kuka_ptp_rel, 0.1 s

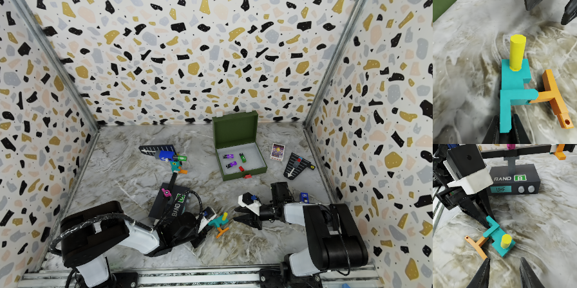R joints 3 86 22 -5 -64 -60, 211 -143 68, 13 90 -41, 98 -18 -9, 33. L joints -62 103 27 35 -4 -3, 188 -29 14, 42 -64 -64, -84 -55 -1, 13. Camera -119 -55 884, 64 -2 -77, -3 -100 0

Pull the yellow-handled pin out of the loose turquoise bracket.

R: GRIP(34.0)
L: PTP_REL {A1 0.00, A2 0.13, A3 -0.08, A4 0.36, A5 0.06, A6 0.06}
L: GRIP(0.0)
